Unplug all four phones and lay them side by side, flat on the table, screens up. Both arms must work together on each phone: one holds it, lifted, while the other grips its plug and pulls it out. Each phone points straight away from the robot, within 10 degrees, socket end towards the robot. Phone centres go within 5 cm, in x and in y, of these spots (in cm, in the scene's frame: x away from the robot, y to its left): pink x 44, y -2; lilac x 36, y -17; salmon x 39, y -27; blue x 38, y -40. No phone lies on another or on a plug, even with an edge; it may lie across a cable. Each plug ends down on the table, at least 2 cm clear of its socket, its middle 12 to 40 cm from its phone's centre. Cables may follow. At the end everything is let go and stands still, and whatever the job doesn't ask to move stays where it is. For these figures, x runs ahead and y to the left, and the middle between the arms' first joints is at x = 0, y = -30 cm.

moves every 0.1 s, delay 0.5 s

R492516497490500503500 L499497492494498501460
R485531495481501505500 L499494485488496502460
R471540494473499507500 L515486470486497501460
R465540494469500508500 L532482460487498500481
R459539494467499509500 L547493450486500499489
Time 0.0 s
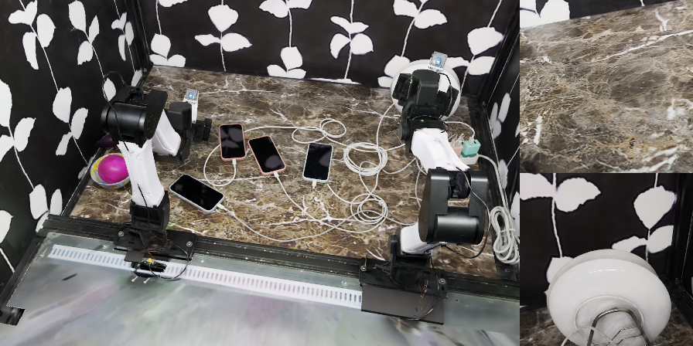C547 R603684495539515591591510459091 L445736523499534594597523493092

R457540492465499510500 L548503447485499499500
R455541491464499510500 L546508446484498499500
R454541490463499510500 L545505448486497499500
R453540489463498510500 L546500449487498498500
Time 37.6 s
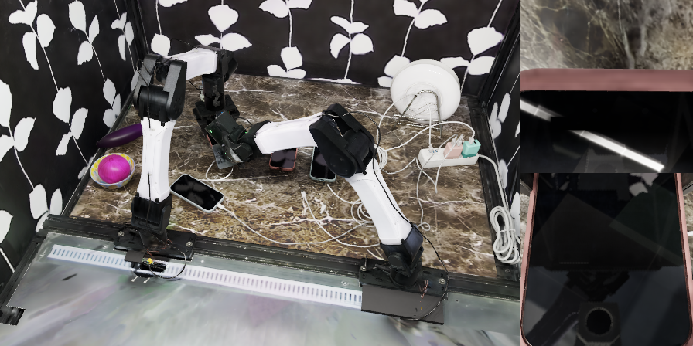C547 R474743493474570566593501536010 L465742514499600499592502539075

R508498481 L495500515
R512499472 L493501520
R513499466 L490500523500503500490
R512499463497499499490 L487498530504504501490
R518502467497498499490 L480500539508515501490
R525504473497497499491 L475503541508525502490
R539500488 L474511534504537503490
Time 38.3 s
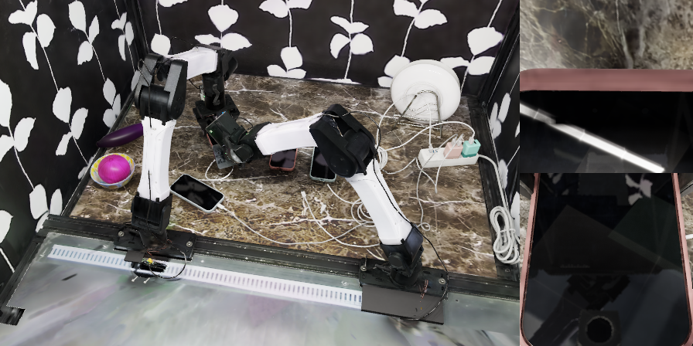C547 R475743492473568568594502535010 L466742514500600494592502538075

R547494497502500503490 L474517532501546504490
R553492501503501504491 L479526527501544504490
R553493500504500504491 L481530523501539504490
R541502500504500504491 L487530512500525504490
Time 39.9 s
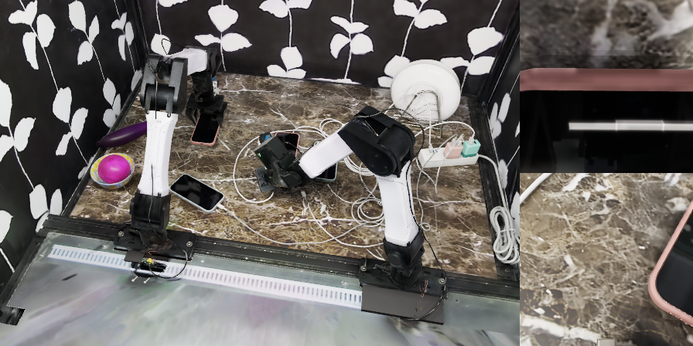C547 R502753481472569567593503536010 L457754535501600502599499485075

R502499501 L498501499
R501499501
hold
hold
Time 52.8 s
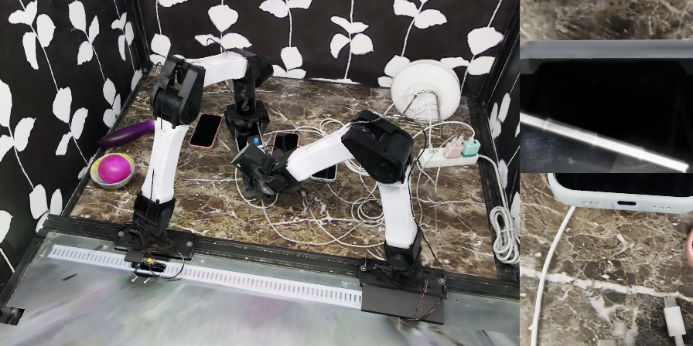C547 R495746470479569569596502527010 L488741508502600499598498517075

R507514496 L497532501499504504490
R506509496 L495531499498503505490
R505504497 L495526499498502505490
R505503497 L495523499499502504490
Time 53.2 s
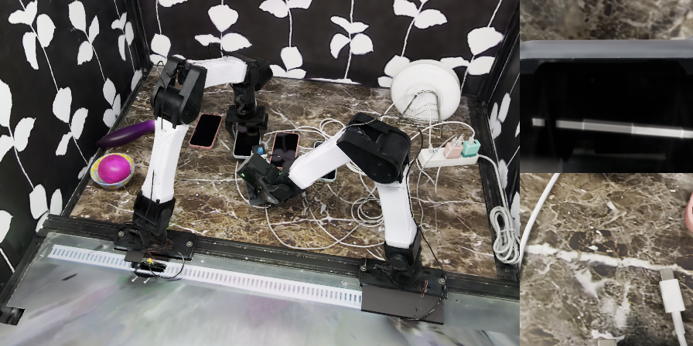C547 R498752468479570569596502527010 L488746510503600502599497490075

R506504496 L495519499499502504490
R506505496 L496517499499502504490
R505504496 L496516500499502504490
R503501498 L496516499499502504490
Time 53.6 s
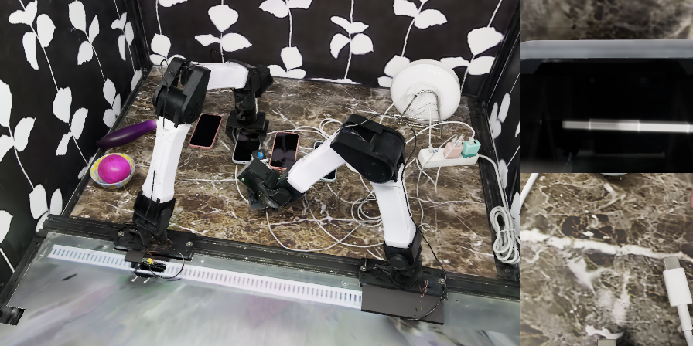C547 R498755468480570568596502527010 L488751510502600501599498486075

R503501498 L496514499499501504490
R503501499 L496510498499501503490
R503501499 L498504499
R503501499
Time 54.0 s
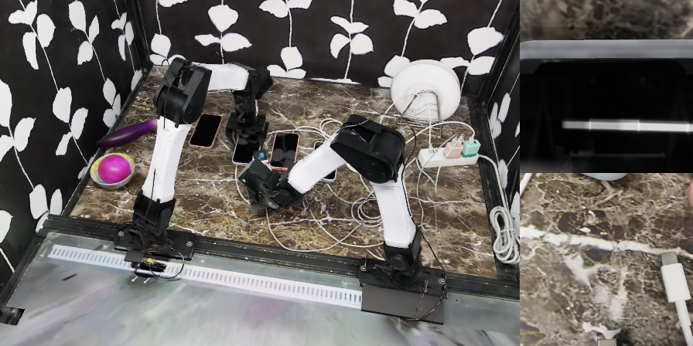C547 R499756468480570568597503526010 L488753510502600501599498486075

R503501499
R503501499
R502501499
R502501499
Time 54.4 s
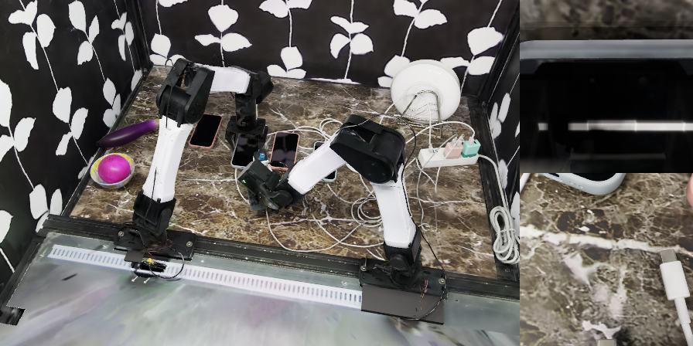C547 R499756467480570569597503525010 L487756510499600500599501485075

R502501499
R502501499
R502501499
R502501499
R502501499
R502501499
R502501499
R502501499
R502501499
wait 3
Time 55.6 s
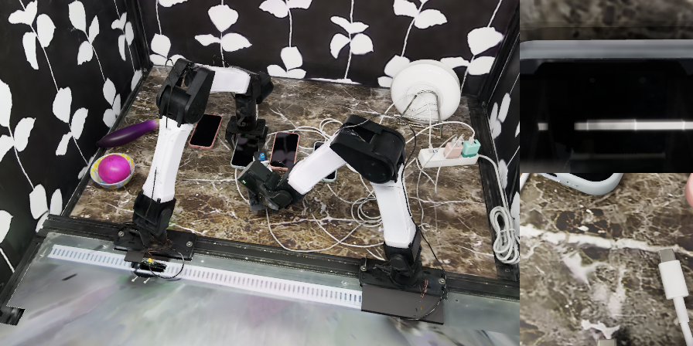C547 R499756467480570569597502525010 L487756510499600500599501484075

hold
R504496498498500497524 L498495497499500501517
R507491496497500495524 L497490495498500501517
R509475495496500494520 L496481494497500502515
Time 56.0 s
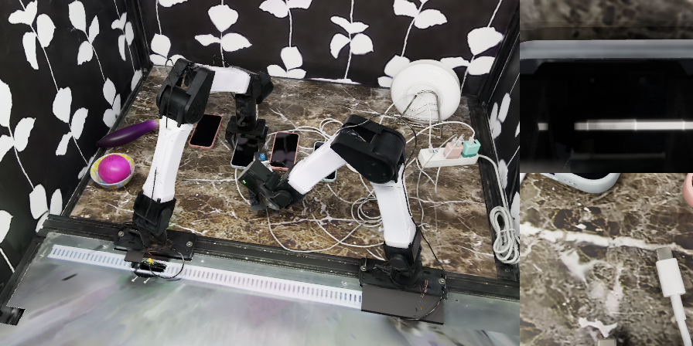C547 R499756467481570569597502525010 L487756510499600500599501484075

R506458495497499496500 L497472494
R506434494 L497452494499500500500
R505416493501500504500 L495437491
R509412489503500506500 L489426483503500498500
R513418484503501507500 L483423474504500497500
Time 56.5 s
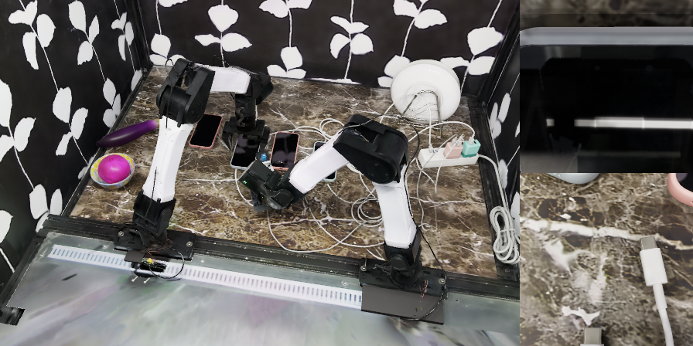C547 R503756465486573566597496525033 L486756508496600497599503484090

R511434485504501508500 L481439470504500497500
R505445491504501509500 L482458471503500498500
R497462499505501508500 L487481479
R492472504505502508500 L494493488
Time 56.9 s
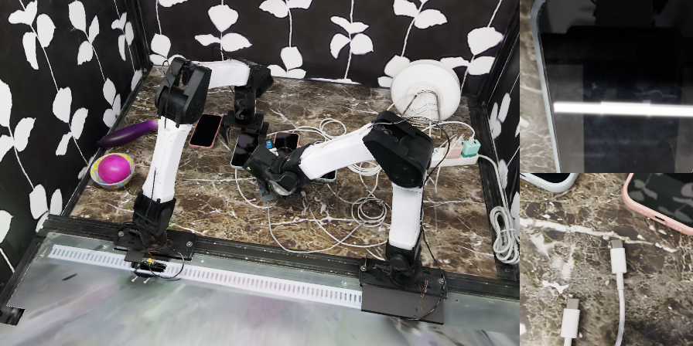C547 R508736462487575565596494526033 L485743506496600496599504484090

R489479506505502508500 L498497496
R488479507505502508500 L499496498
R487478508505502509500 L499496498
R486478508505502509500 L499496499
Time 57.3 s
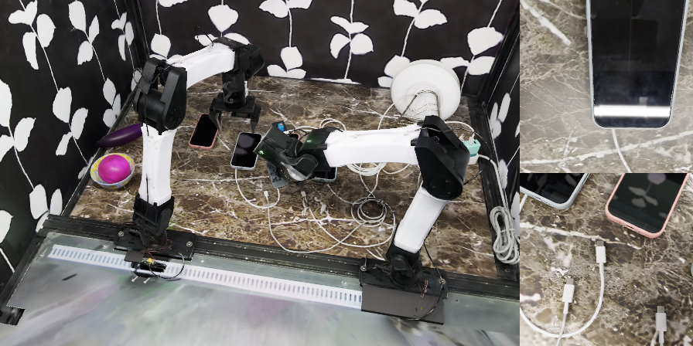C547 R513722457485575565596496527033 L480727499499600501599501484090

R487480508505502509500 L499496499
R490485506504501507500 L500495500
R494492504503501504500 L500496500
R496495502502500503500 L501498500
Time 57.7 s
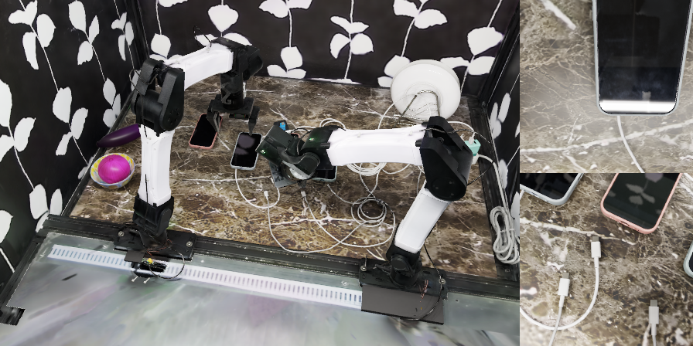C547 R514721456486575564596495527033 L479727497498600499599502484090

R497497501 L501500500
R499498500 L501501501
L501501501
L501501501
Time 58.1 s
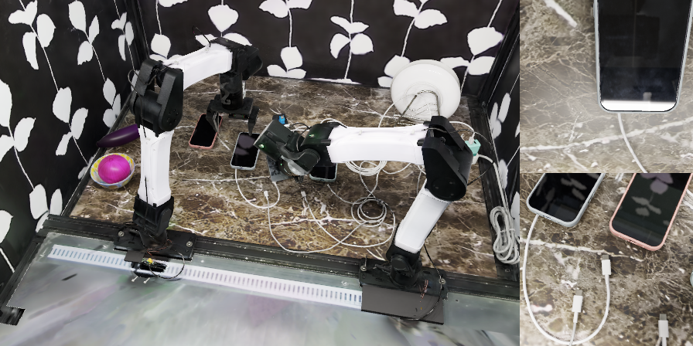C547 R511717458482572567597500525033 L479726497498600500599502484090

R501502500 L501501501
R501502500 L500501501
R501502500 L500501501
R501502500 L500501500
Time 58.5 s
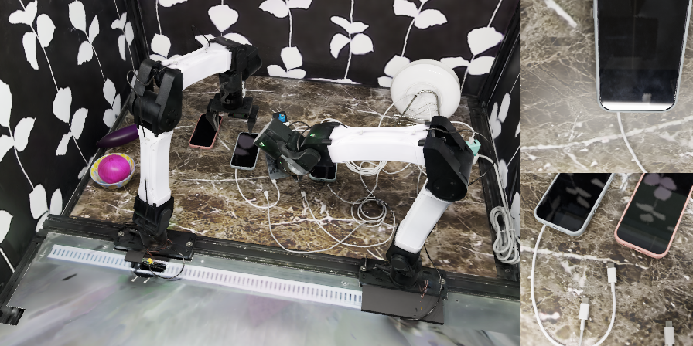C547 R510716458481570568597502525033 L479726497499600500599501484090

R501502500 L500501501
R501502499 L500500501
R501502499 L500500501
R501502500 L500501501
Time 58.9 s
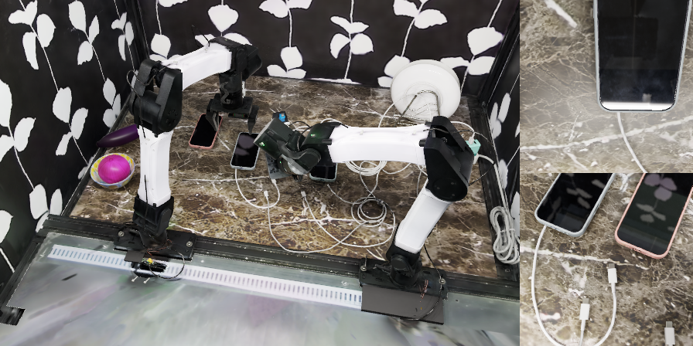C547 R510716458481570569597502525033 L479726497499600500599501484090

R501502500
R501502499 L500500501
R500502499
R501502499 L500501500
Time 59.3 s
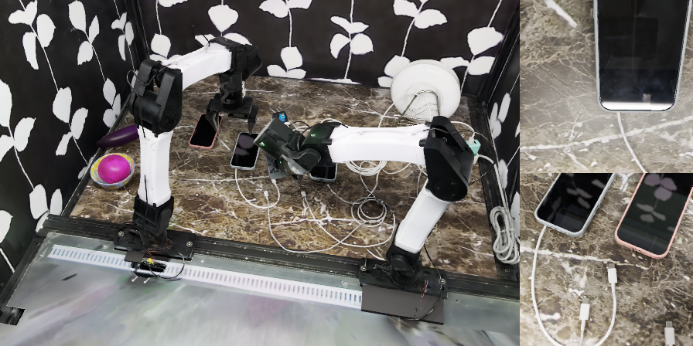C547 R510716458481570569597502525033 L479726497499600500599501484090

R501502499 L500501500
R501502500 L500500501
R501502500 L500500500
hold
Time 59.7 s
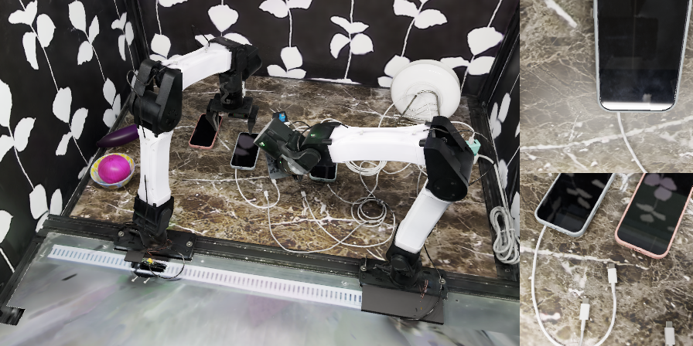C547 R510716458481570569597502525033 L479726497499600500599501484090

done
